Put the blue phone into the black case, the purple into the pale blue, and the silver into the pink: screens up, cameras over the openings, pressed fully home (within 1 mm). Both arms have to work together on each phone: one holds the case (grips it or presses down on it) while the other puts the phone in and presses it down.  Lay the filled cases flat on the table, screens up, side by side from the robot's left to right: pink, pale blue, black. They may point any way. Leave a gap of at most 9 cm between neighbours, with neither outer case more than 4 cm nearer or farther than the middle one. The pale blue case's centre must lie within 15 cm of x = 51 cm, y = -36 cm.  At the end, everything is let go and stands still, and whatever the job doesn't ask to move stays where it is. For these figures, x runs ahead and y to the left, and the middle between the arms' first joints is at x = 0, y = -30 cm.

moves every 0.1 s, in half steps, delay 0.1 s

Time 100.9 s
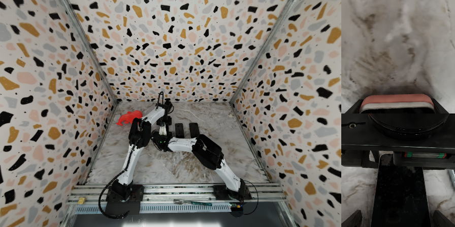C550 R486689362498555584600501502084 L487696382501599516600499499074

R515514490495498495500
R515514490495498495500
R513512492495498495500
R507502495
R504496497
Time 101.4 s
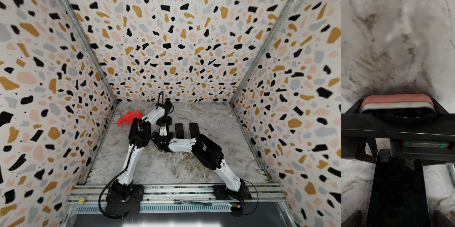C550 R487691361498557582600499503084 L487696382501599516600499499074

R504494497
R502458500
R500424500
R498426502
R495442505
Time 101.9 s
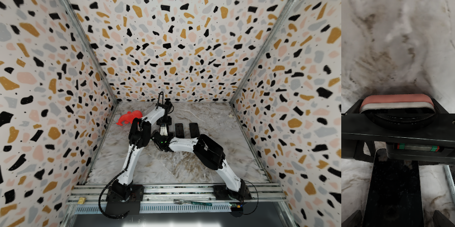C550 R488686360499557582600498503084 L487696382501599516600499499074

R495472505
R498494502
R497496507498502498460
R496494511498502500460
R494496515498502502476
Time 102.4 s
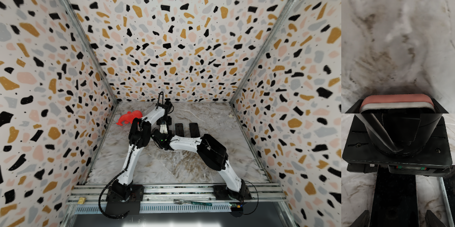C550 R488682361498557582600499503045 L487696382501599516600499499074

R496504515
R496532511
R495558507
R492566503
R494574501
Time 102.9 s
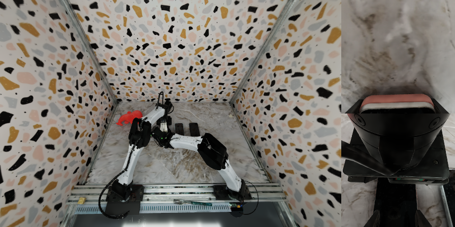C550 R487682363498557582600501502042 L487696382501599516600499499074

R505584491491498491500
R509588482486496488500
R518602473479494481500
R527614463474494478500
R533624456469494473500
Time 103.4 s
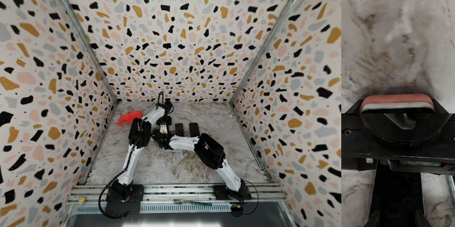C550 R488690361498561579600498504042 L487696382501599516600499499074

R539624453467494471500
R541624453467494471500
R539622453467494471500
R539622453469494471500
R539620455469494473500
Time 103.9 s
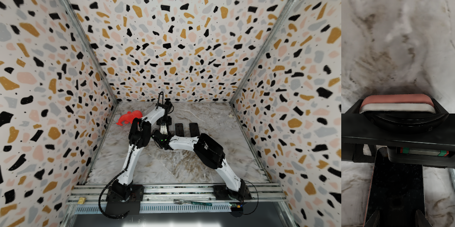C550 R488690361497562579600498505042 L487696382501599516600499499074

R539620455469494471500
R539620455469494471500
R539620455471494470500
R539620455471494472500
R539618455471494472500
R528586473483498480500
R515552490494502489500
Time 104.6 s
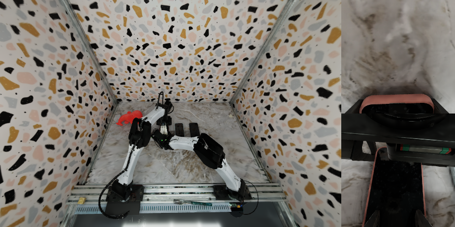C550 R488691361497563578600498505042 L487696382501599516600499499074

R514554488494500487500
R514554488494500487500
R514556488494500487500
R515556490494502487500
R514556488494502487500
R517554489494502487500
R517554489492500487500
R516554487490500487500
R514554488490498487500
R508526497497502494500 L502502500502502500521
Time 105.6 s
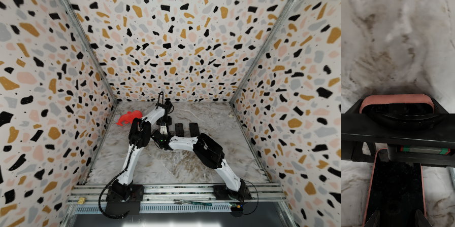C550 R488691361498561579600498504042 L487696382501599516600499499074

R499498508506504501500 L502502498502502500521
R496488513509506505500 L501502496502500500517
R496464501509504503500 L495502495
R496442490509504503500 L495502495
R505430479509504503540 L495472495
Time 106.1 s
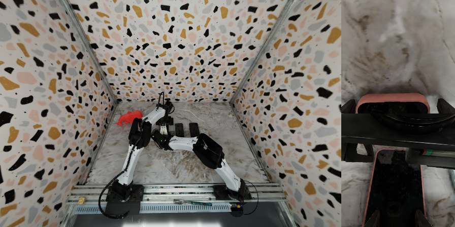C550 R488691361499561579600497504042 L489696382502598518600499498093

R514416473507504505540 L495442495
R512416474509504507534 L495434495
R526422474509506509513 L498426502
R536436474509506509507 L498434500
R539450476509506509500 L496446499
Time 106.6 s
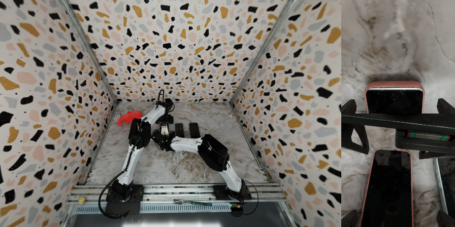C550 R493685356500562579600494504094 L488689382501599516600499498093

R529450481510506511500 L486452498
R516446487512504514500 L476460500
R513444490512504514500 L470458501
R509444492512504514500 L468456503
R505446495512504514500 L472450502
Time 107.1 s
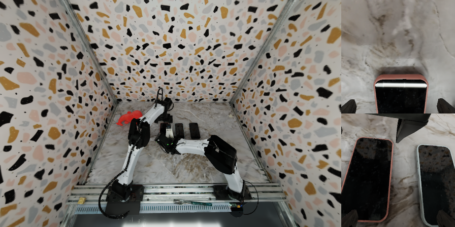C550 R500685351502563578600493504094 L485688381499599513600501500093

R503448495512504514500 L479442505508502497500
R503450495512504514500 L483436507510504496500
R503450495512504514500 L483436507510504496500
R501450496512504514500 L483438505510504496500
R498450498512504514500 L486444504508502497500
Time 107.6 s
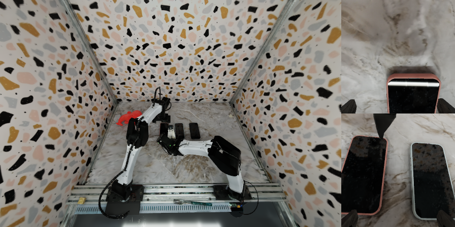C550 R503684349501563578600493504094 L482687381499599513600501500093

R492452503512504514500 L492448503508502497500
R491454506512504514500 L497450505507502495500
R491456506512504512500 L497450507509502494500
R493456505512506512500 L497450507509502494500
R492456503512504512500 L497454507510502496500
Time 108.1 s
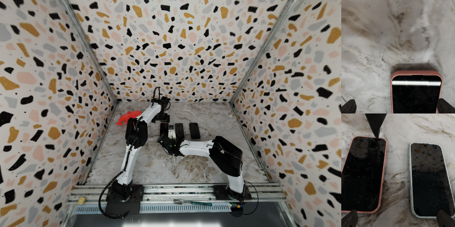C550 R503683349501562579600494504094 L481684381500599513600500499093

R492460503510504511500 L499466504508500497500
R494472503508504509500 L500486502
R498488502505502503500
L500510500
L500510500
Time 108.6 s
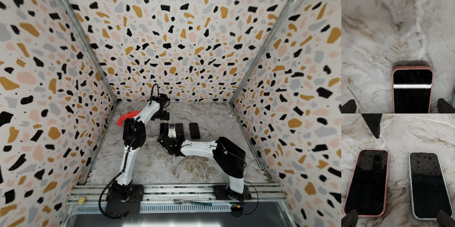C550 R502678350499558582600499501094 L481678382502598517600498499093

R500504500 L500510500
R500506500 L500510500
R500504500 L500510500
R500506500 L500510500
R500506500 L500508500
R500504500 L500508502
R500504500 L500508502
R500504500 L500506502
R500504500 L500506502
R500504500 L500506502
R500504500 L500506502
R500504500 L500506500
R500504500 L500506500
R500504500 L500506500
R500504500 L500506500
R500504500 L500504498
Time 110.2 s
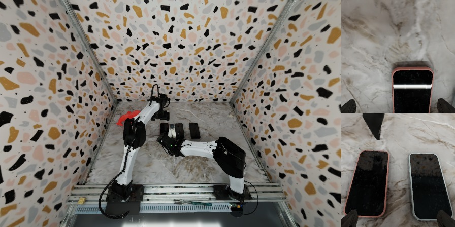C550 R502677350499557582600499502094 L481679382502599517600498499093

R500504500
R500504500
R500504500
hold
R500504500
hold
R500504500
R500504500
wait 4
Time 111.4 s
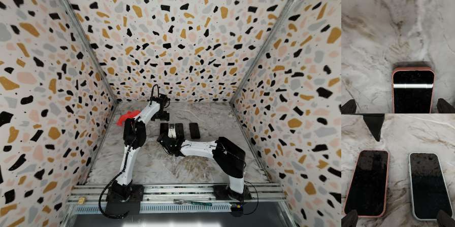C550 R502678350499557582600499502094 L481680382502599516600499499093

hold
hold
hold
hold
hold
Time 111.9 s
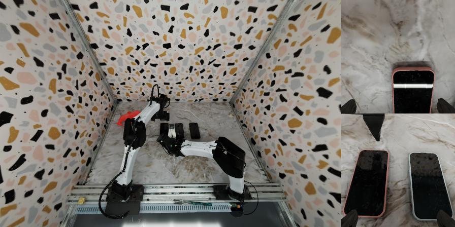C550 R502678350499557582600499502094 L481680382502599516600499499093

done
